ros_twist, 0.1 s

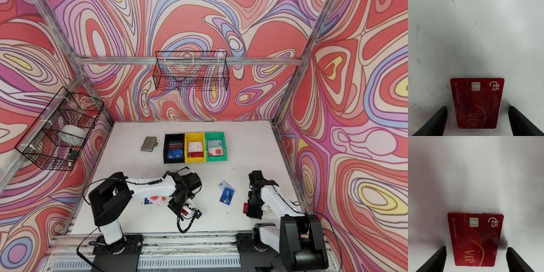R 141 -298 17, -1 0 -100, -96 27 0, 71. L 164 41 17, 0 0 -100, -76 65 0, 71. Camera -127 -58 908, 63 -1 -77, -1 -100 0

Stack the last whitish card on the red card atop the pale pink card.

right_twist: {linear: {x: 0.000, y: -0.005, z: 0.108}, angular: {x: 0.00, y: 0.03, z: 0.01}}
right_gripper: {position: 0.072}
left_twist: {linear: {x: -0.007, y: 0.014, z: 0.094}, angular: {x: 0.06, y: 0.04, z: 0.00}}
left_gripper: {position: 0.072}
